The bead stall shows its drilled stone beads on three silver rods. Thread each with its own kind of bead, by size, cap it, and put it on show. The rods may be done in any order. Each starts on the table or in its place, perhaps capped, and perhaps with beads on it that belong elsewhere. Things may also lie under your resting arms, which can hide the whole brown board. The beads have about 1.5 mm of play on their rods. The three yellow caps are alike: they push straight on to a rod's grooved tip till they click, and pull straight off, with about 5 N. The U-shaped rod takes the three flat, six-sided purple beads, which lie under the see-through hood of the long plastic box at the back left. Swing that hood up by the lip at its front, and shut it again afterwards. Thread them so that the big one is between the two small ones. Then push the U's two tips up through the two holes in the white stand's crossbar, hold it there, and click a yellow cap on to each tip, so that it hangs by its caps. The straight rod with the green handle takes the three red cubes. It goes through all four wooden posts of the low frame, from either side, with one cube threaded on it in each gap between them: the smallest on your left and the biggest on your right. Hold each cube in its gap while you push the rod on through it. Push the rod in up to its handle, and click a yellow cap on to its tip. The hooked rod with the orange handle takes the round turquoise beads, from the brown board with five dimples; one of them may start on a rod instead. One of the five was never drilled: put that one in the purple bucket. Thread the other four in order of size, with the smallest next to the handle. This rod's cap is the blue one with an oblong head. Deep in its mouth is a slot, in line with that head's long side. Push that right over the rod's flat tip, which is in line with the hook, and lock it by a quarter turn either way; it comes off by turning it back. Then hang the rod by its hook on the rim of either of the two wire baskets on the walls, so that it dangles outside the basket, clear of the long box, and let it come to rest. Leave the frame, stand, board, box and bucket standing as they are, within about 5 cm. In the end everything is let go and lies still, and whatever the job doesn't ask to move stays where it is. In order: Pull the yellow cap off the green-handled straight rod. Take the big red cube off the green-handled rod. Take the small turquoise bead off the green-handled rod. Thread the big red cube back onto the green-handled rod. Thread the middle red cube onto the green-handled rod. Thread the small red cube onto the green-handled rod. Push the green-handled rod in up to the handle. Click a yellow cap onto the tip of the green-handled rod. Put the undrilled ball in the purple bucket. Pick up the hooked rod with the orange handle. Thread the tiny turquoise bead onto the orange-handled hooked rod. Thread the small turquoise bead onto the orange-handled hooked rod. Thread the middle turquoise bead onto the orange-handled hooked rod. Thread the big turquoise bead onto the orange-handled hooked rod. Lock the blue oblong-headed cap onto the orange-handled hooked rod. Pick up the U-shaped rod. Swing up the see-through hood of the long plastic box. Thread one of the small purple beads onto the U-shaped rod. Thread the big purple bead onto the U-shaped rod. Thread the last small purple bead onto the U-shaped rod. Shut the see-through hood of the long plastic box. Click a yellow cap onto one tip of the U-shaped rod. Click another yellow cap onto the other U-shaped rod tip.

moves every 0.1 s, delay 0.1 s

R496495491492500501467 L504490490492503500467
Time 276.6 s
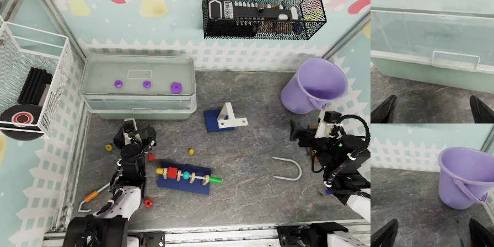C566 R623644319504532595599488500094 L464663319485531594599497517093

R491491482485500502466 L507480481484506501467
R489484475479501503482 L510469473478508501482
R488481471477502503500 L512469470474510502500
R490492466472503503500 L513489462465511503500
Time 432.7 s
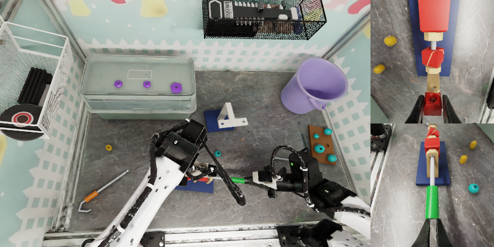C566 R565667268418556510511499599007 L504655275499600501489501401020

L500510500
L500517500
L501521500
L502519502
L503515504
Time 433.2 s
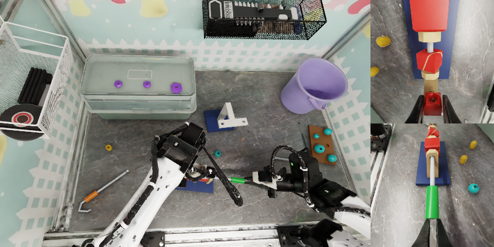C566 R565667268418556510511499599007 L504660274498600500489500401020

L503513504
L502510503
L502510502
L501511502
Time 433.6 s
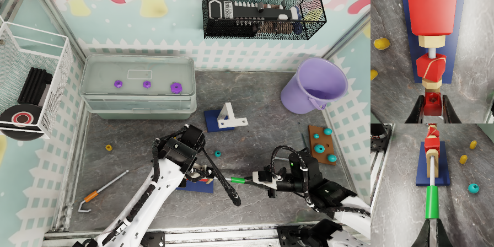C566 R565667268418556510511499599007 L504663274499600501489501401020

L501512501
L501512501
L501509501
L501507501
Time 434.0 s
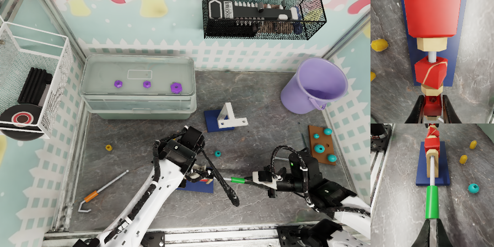C566 R565667268418556510511499599007 L504665274500600502489502401020

L500505501
L500505500
L500505500
L500505499
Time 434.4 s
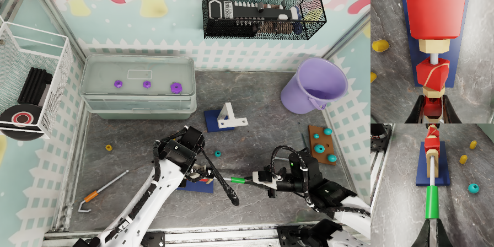C566 R565667268418556510511499599007 L505666275500600502489502401020

L500504499
L500502499
hold
hold
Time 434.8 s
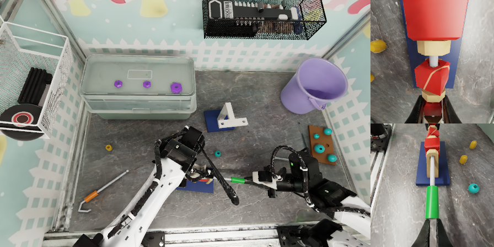C566 R565667268418556510511499599007 L505667275499600501489501401020

R496499500
R493499501
R493499502
R492498504
R491496506
R491496507
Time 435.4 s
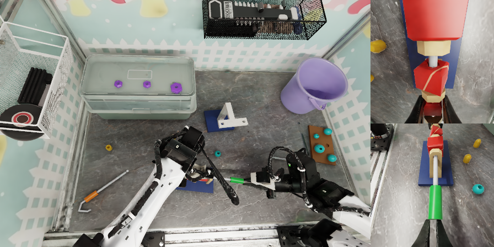C566 R564668267418557508510501600007 L505667275499600501489501401020

R490496508503501501500
R489496508503502501500
R489495508503502501500
R491493508504502501500
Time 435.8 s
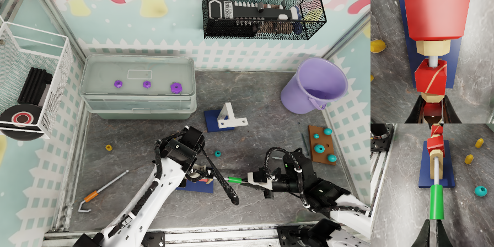C566 R562669267419558507510502600007 L504667275499600501489500401020

R493492508504501502500
R493492508504500502500
R493492508505500502500
R493491508505500502500
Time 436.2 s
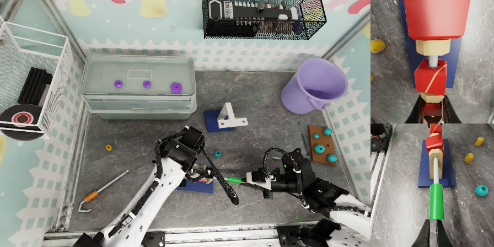C566 R562669267419558507511502599007 L504667275498600500489500401020

R494491507505500502500
R496493507504501502500
R498496505
R499497504
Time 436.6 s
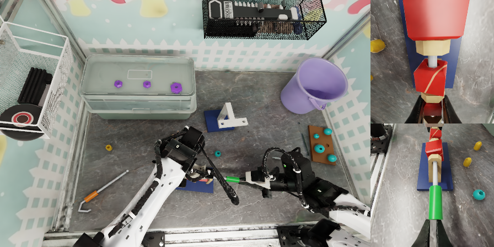C566 R561668268419557508510500599007 L504667275498600500489500401020

R499497504
R499497503
R499497502
R499498502
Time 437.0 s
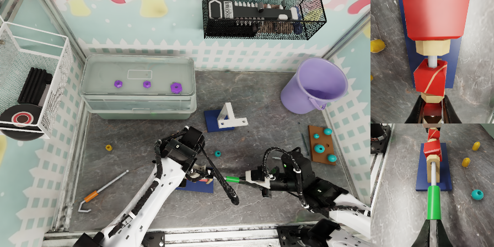C566 R560668268419557509511500599007 L504667275498600500489500401020

R499498501
hold
hold
hold
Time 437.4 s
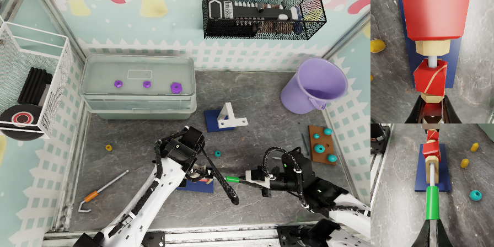C566 R560667269418557510511499599007 L504667275498600500489500401020

hold
R497499499 L500500500
R494499500 L500501500
R493499500
R493501500
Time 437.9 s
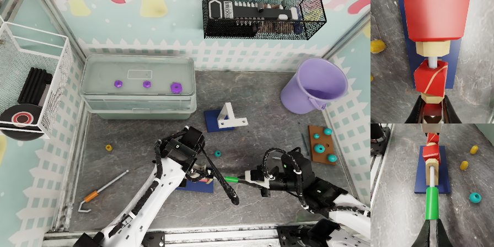C566 R559666269417556510511497599007 L505667275499600500489500401020

R495505500497501499500
R497509499496501497500 L498501501
R501511499495501496500 L498500501501500501514
R503512498495502496500 L498500501501500501513
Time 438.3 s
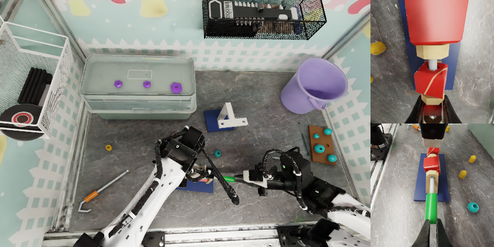C566 R555664270416552511509495599007 L505667274500600500489500401020

R505513497495502495500 L498500501501500501512
R506514496495502495500 L497501500
R507514496495502495500 L497500500
R507514496495502495500 L497500500
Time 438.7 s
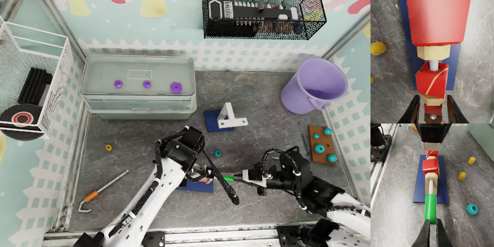C566 R555663270415552511509494599007 L505668275500600500489500401032

R506514496495501495500 L498499501
R506513496495501496500
R505512496496501496500
R506511496496501496500
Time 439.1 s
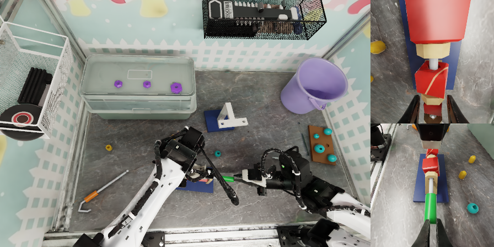C566 R555664270416553511510495599007 L505667275500600501489501401032

R506512496496501496500
R505511496496501496500
R505511496496501496500
R506511496496501496500
R501511496496501496500 L500488499
R497510497496501496500 L500478499
R497510497496501497500 L500478499
R495510497496501497500 L500475500
